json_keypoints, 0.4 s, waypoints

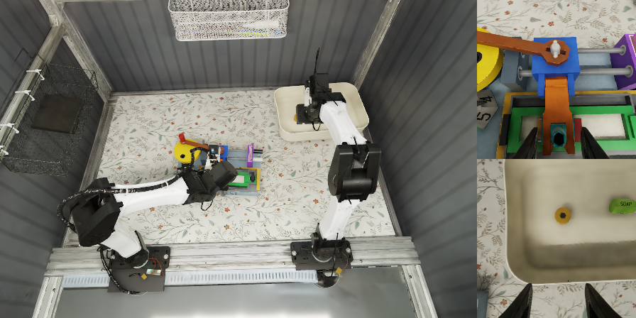R 457 -296 154, 49 1 -87, 1 -100 -1, 52. L 265 39 103, 70 -8 -70, -11 -99 1, 38. Camera -182 -48 959, 50 1 -86, -3 -100 -3
{"right": {"points": [398.6, -297.3, 258.4, 456.6, -259.6, 153.9, 457.6, -331.8, 153.4]}, "left": {"points": [180.1, 48.8, 187.9, 261.4, 9.9, 103.5, 268.0, 67.4, 103.2]}}

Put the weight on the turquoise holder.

{"right": {"points": [414.6, -299.0, 245.9, 472.7, -260.0, 141.7, 473.9, -333.8, 140.9]}, "left": {"points": [175.4, 50.7, 202.0, 256.9, 12.0, 117.6, 263.5, 70.2, 117.7]}}
